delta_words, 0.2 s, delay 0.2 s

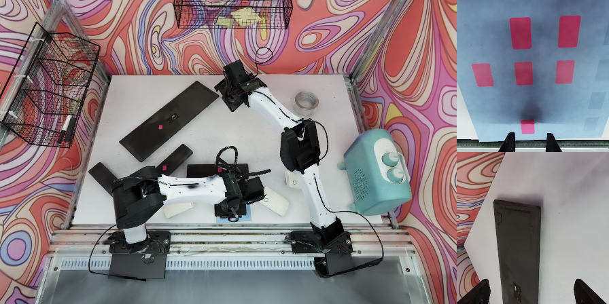R -27 821 678, -39 76 52, 57 65 -51, 70. L -1 914 238, 2 100 -1, 100 -2 4, 24. Camera 945, -1 89 46, 100 1 0

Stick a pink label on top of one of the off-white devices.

R right 5 up 10 near 1 tipaway 1 tipright 1 open 1 L left 3 down 14 near 4 tipaway 1 ccw 1 tipleft 1 open 1
